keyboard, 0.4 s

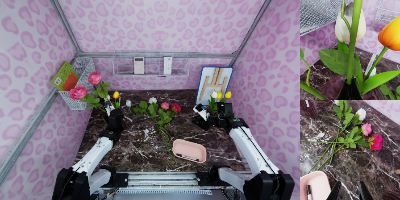R 270 672 392, -58 66 48, 64 1 77, 26. L -245 650 460, -39 27 88, 90 -9 43, 4. Camera 885, -1 77 63, 100 1 0

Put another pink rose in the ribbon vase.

L> z23
